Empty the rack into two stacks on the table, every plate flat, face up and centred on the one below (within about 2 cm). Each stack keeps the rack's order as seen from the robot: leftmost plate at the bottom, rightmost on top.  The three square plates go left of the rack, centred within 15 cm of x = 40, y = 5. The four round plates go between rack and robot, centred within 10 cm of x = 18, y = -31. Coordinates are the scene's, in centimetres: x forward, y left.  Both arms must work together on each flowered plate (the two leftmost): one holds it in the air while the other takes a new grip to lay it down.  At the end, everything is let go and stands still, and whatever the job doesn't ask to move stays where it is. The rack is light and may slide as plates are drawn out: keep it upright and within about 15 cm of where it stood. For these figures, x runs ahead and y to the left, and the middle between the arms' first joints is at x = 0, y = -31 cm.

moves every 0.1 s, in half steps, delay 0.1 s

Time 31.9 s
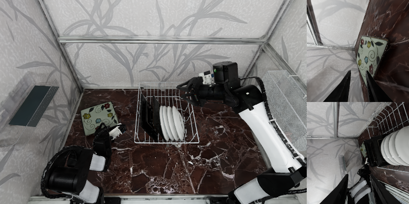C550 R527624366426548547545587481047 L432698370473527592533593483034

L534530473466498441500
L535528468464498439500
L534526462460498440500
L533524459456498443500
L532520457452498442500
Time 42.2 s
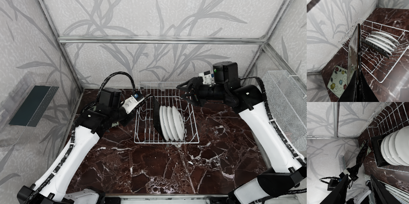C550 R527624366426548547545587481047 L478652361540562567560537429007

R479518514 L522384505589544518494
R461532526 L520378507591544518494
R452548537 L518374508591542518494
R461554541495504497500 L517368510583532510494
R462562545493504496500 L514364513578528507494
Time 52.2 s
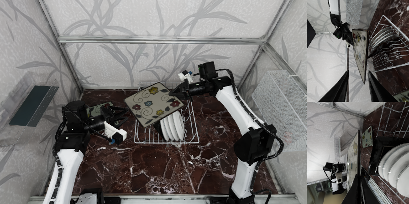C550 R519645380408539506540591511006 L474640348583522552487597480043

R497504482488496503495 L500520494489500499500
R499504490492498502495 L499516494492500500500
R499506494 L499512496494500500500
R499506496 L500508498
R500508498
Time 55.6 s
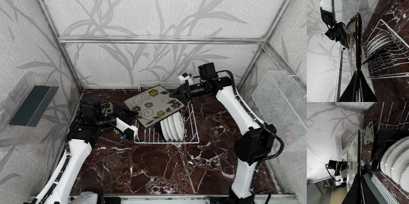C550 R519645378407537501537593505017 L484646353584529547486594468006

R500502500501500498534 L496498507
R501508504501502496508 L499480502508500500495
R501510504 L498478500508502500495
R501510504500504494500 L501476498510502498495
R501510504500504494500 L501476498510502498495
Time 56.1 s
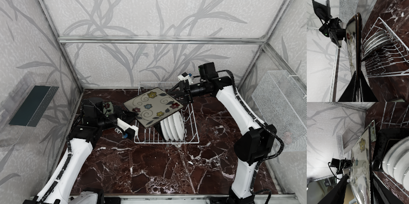C550 R519644377407535500535593505052 L483649354582532548485592464006

R501510504500504494500 L501478498508502498495
R517504504 L501476498508504498495
R532496502 L501478498508504498495
R558486501 L501478498508504498495
R579480502 L501480498508504498495
R573490504 L501484498506504499495
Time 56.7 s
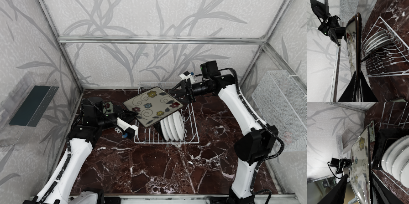C550 R523641377407537502537592507052 L483648354582531548485593465006

R575506495505498497495 L490490501506498500495
R575532487508496492495 L479490507510492499495
R562538486506496490500 L477486508512492499495
R569534480515498488500 L456492513515482500495
R573532469525498485500 L439500518515474502495
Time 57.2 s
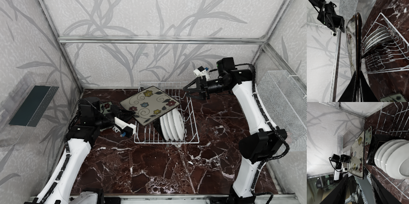C550 R537636376408538506539591517048 L479649356579532552487592464006

R563534471523498486500 L443504519515476502495
R566538475525498483500 L436510525514472505495
R562546478526498481500 L435514527514470505495
R560558483520500480500 L438512524516470504495
R562558478523500478500 L432516526516466506495
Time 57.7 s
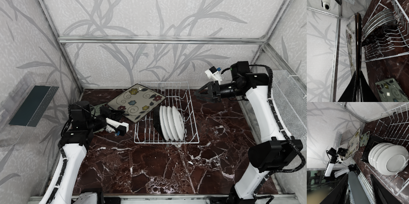C550 R547635370410541514543582537048 L466652359566533567491592463006

R564554475529498476500 L429516531516464506495
R555552480523498478500 L441508528518470506495
R552554478523498478500 L438512532516468506495
R548558479521498478500 L437516535518466508495
R548560479519498479500 L441514534518468508495
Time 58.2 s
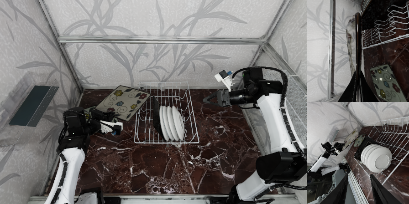C550 R556637364413545522549568555048 L453660362550536579496592461006

R549556483523498478500 L435522537517464508495
R549556483527498477500 L434526542517462508495
R542558487521498478500 L443520542517466508495
R541556490524498479500 L441528544517462510495
R539554492524498479500 L439530545517460510495
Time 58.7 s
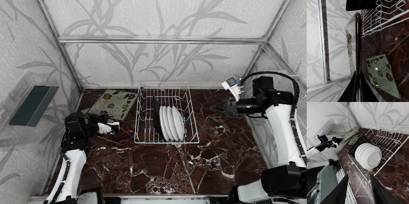C550 R563640358418548530554549569048 L443671366532540586500591458006

R539556492522498480500 L442524546519460511495
R540554494526498479500 L442526546519458511495
R540554494527498478500 L444526547522456513495
R536554497520500480500 L455508543526462512495
R536550497522500480500 L455510541526458514495
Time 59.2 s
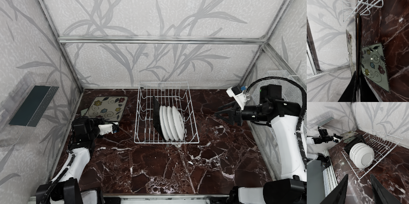C550 R568642354422548539556526579048 L434686371510547588505588453006

R536550497524498479500 L454510539528456513495
R534552497518500483500 L459500540531458515495
R531550498512500484500 L459500533532458512495
R525548502507500488500 L462488528534458512495
R523548502502500491500 L464478528536460513495
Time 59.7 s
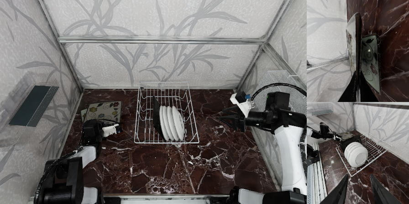C550 R572643351425547547555504583048 L429700374491550586508586450006

R521548503498502492500 L467470525536464511495
R517546504493502496500 L470458520535470509495
R514544505489504499500 L471458516535472507495
R512544507487504499500 L475458515533476508495
R512544507486504502500 L478466512531478507495
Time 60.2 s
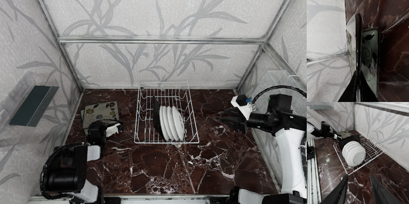C550 R574644351427546550554495584048 L427705376478546586510589455006

R512542505484506502500 L480470509529478507495
R512538505486504502500 L481472507527478508495
R508526506488504501500 L481472505527478508495
R506518507492502500500 L481466505528480505495
R502510501 L480462503526482506495
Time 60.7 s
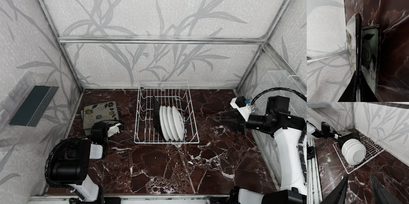C550 R575648352427548549555499584048 L427708377474545586510589456006

R502504500 L482460501526482504495
L482458501526484504495
L484458502524484504495
L484460502524486504495
L485460504522486505495
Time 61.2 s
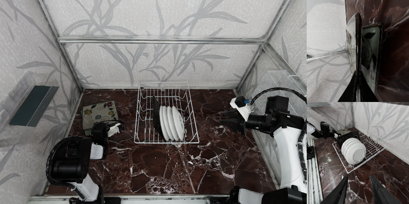C550 R575649352427549548555500583048 L426708377472544586511590458006

L485460506521490503495
L488462509521492503495
L492466510519494501495
L497472511515498500495
L500478508511500501495
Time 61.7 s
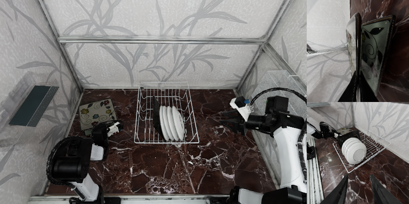C550 R575650352427549548555501583048 L424705376466538586511593464006

L502484508506502500495
L504486507506502500495
L503486505506502500495
L503486505506502500495
L501486506506502500495
L501486506506502500495
L500498502506502500495
L498508499506502500495
L494526493
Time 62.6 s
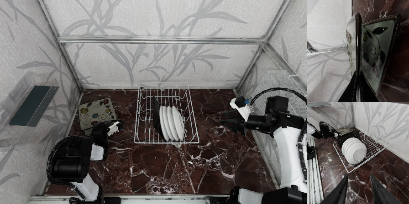C550 R575650352427549548555501583048 L424705377466536587511593466006

L491540490
L494536493
L493524498506502500495
L495506503509502502495
L496508501506502500495
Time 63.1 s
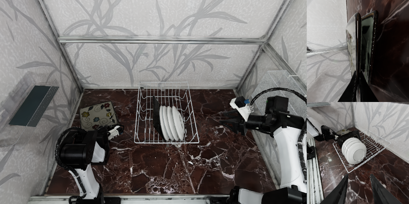C550 R575650352427549548555501583048 L424713375467536587512593466006

L496506499
L497504497
L497502497500502500520
L497502497500502502520
L497506495498502500516
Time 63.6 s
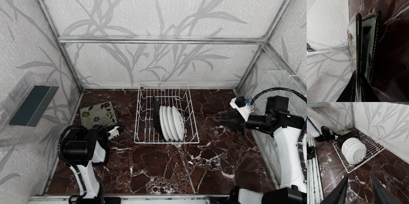C550 R575649352427549548555501583048 L424711376467531589511595471017

L497528488488502501500
L498540484481500499500
L498542484481500499500
L504538474481500499500
L507530465483500498500
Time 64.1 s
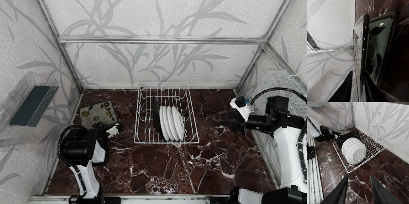C550 R575649352427549548555501583048 L423709377467528590511596474026

L515518453485500500500
L519498447492500500500
L526484448497500495508
L532484448497500488508
L539490461497498472505
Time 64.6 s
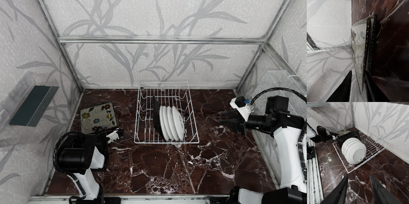C550 R575649352427549548555501583048 L425707369468531590511595471031

L542496471495496458500
L545516476487494448500
L544540472475494442500
L545548474469496442500
L544548472465494443500
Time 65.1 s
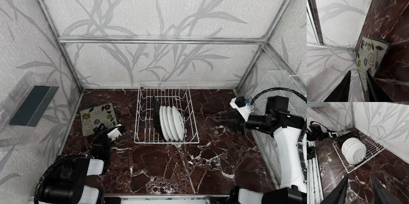C550 R575649352427549548555501583048 L433696367475526593534592483034

L547544467460496442500
L551542464458496443500
L550536462452496442500
L552536460448494443500
L554532459444494444500
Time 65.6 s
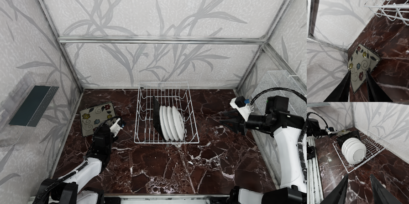C550 R575649352427549548555501583048 L442688366487539591567572479034

L555530459443496447500
L556530463443496449500
L557526467446496450500
L563524473448496449500
L567524479447496448500
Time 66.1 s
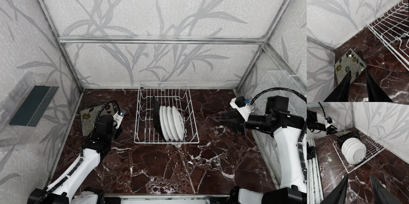C550 R575649352427549548555501583048 L452680367500551586585546473034

L570526482449494447500
L570522482451494447500
L572520482453492446500
L572518482455492446500
L574518481455492447500
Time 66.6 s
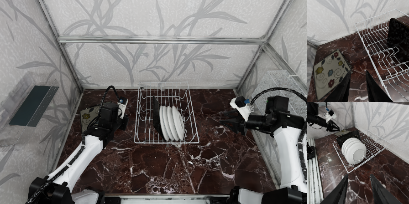C550 R575649352427549548555501583048 L465673372519559579596507472034

L571518480456492449500
L571516478454492450500
L571514478454492450500
L572510475452492450500
L574510473452492450500
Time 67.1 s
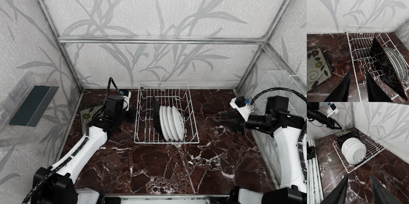C550 R575649352427549548555501583048 L476667374534558574594475476034

L574512468450492451500
L570516466449494455500
L552524468454496466500
L543528468456498474500
L539530467460498479500
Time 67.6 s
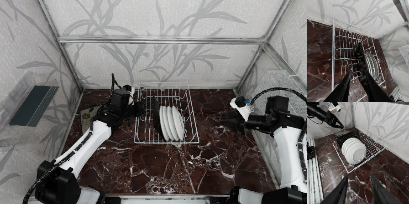C550 R575649352427549548555501583048 L488662375549555568582445485034

L539530467460500481500
L535530468463500485500
L525534471466500490500
L524538471467502494500
L524538473470502495500
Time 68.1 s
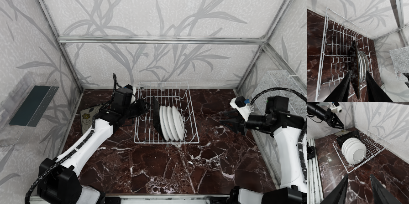C550 R575649352427549548555501583048 L493660374555553564574433492034

L526536475470502495500
L526534475470502495500
L523534476472504497500
L517536477475504500500
L512538476478504504500
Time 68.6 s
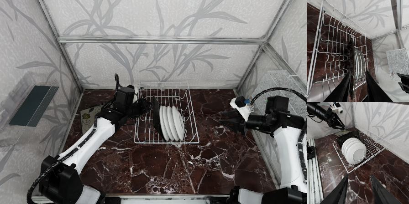C550 R575649352427549548555501583048 L496659374558553562570429496034

L510538477479504505500
L509536477479504505500
L509536477481504505500
L505536478481504507500
L501532479483504506500
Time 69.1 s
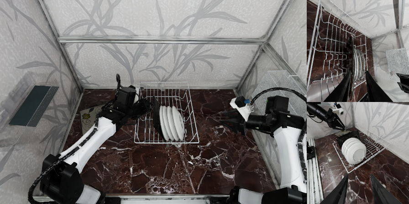C550 R575649352427549548555501583048 L498661373558555560569428498034

L498526484487502505500
L497516488491500504500
L496508493
L497504497
hold
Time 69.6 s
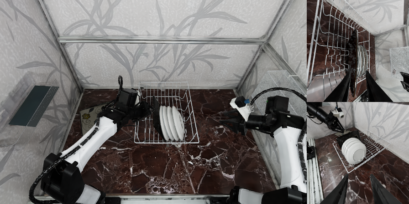C550 R575649352427549548555501583048 L498664371558560555571430502034

hold
L499496502
L499496502
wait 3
L499504504501500498500
L498508509503500497500
L498518515504500493500
L500530516506500490500
L504542522504500491500
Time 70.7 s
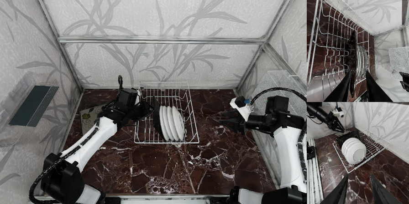C550 R575649352427549548555501583048 L498664371559558556570429501034

L509544527502500491500
L521538534502500493500
L527538534
L526532528
L520522522
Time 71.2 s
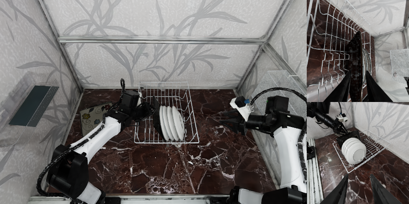C550 R575649352427549548555501583048 L501673377560557557568427502034

L514508513
L509498510505500497500
L506498507506500499466
L503500505504500499466
L501506504502498500486
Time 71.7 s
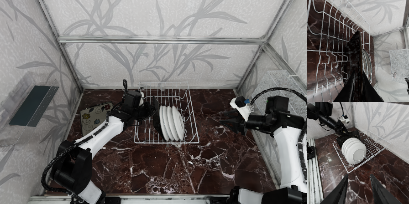C550 R575649352427549548555501583048 L503672378562555557567425500011

L497512503500498502494
L497512503500498502494
L497512503500498502494
L494502501
L494490500
L496470499499498504494
L497450497500498506494
L491432496499500502494
L486416495503500495494
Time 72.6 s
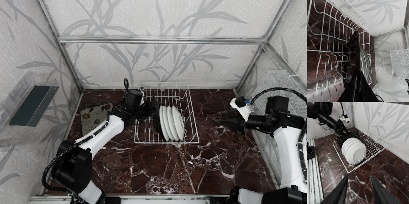C550 R575649352427549548555501583048 L503672378558559556570428503008

L472406497508502482494
L460398498510502468494
L450382497513502464494
L448368491520500464494
L459350486524500481494
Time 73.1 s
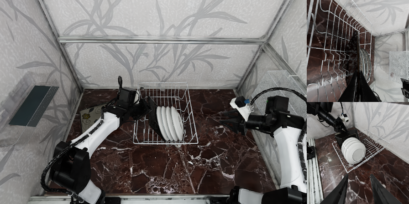C550 R575649352427549548555501583048 L496670378561558553565425508007

L467340484526502497494
L484358486525504500494
L481346484529502507494
L477342483531500515494
L480354485530500511494
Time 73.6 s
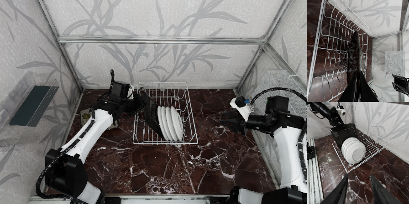C550 R575649352427549548555501583048 L492657376559560553568427508007

L471348485536500520494
L476348479538506521494
L487360481535508516494
L482360486544512518494
L478376487545516523494
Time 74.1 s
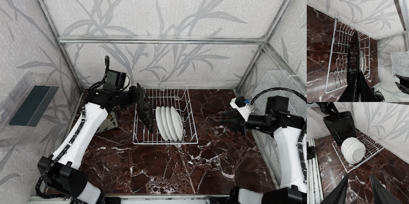C550 R575649352427549548555501583048 L485644375547565560579439504007

L466386482547520531494
L459382484552522534494
L455386485557524535494
L446386483559524536494
L442386482563524535494
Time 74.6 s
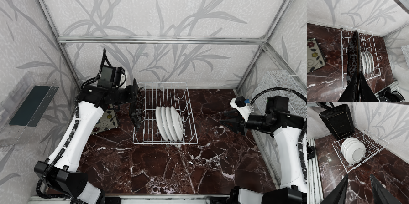C550 R575649352427549548555501583048 L478640373538569562591460488007

L443384478565526537494
L445394479567528536494
L447410485566528539494
L448428499566528539494
L451434509568530540494
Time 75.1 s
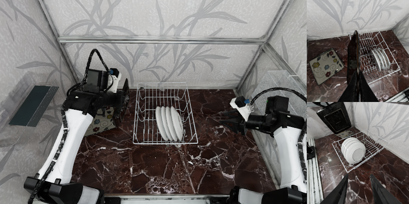C550 R575649352427549548555501583048 L463640368528568568595490470007

L455438518573532541494
L459436525577534542494
L464438530579534542494
L466436536579534542494
L480416536574530530494
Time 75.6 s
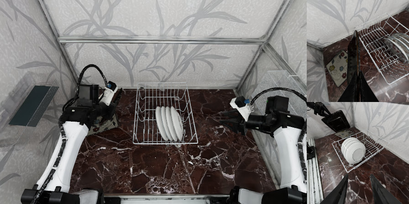C550 R575649352427549548555501583048 L451655368521566572589518457007

L481414540574530530494
L480418542576530532494
L481418538576528530494
L477428537573528533494
L478428541573528535494
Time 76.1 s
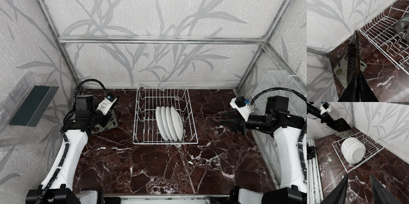C550 R575649352427549548555501583048 L444668370520563575579535450007

L482416542574528532494
L482418542575528536494
L480420542576530538494
L479424545576530540494
L476430543573530541494
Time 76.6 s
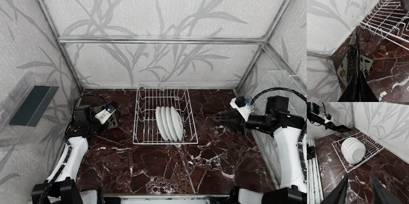C550 R575649352427549548555501583048 L438680370519559578568549446007

L475436546573530543494
L477440545571532544494
L476452541568532547494
L474460536564530548494
L476462533561528544494
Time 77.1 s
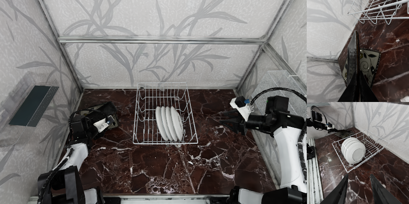C550 R575649352427549548555501583048 L431693371519550584548570447007

L475466529556526541494
L475464529551524538494
L476464529548522535494
L480460526545520532494
L486454524542516526494
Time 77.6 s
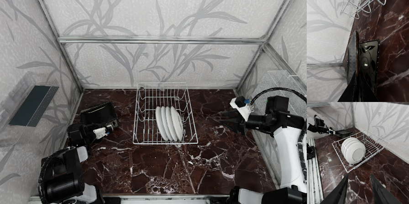C550 R575649352427549548555501583048 L426702372520543588528583452007

L493452522537516522494
L495450522534516518494
L495450522533514516494
L497450521531514515494
L499452521530514513494
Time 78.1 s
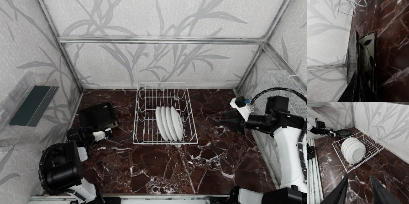C550 R575649352427549548555501583048 L424706372519541589520587455007

L497454521530514511494
L499454519530514511494
L501450518527512509494
L504448517525510508494
L504446517524510506494
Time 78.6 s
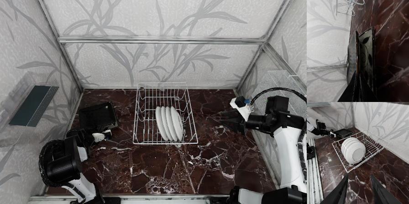C550 R575649352427549548555501583048 L423707373520539590517589457007

L504446517524510506494
L504446517524510506494
L504446517522510507494
L504446517522510507494
L504448517522510507494
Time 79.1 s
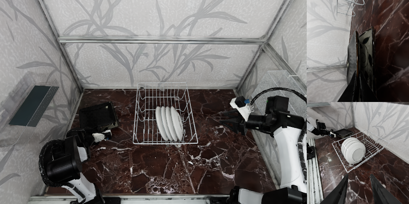C550 R575649352427549548555501583048 L424707373521539590517589457007

L500450516522508507494
L496450517521504509494
L492454518519502510494
L492462517517500508494
L493468514512500507494
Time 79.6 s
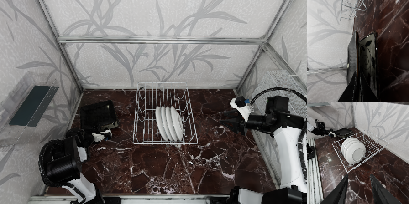C550 R575649352427549548555501583048 L425704373524535591515591461007

L494476510510498506494
L495484505505498505494
L497494503
L498504500
L498506500
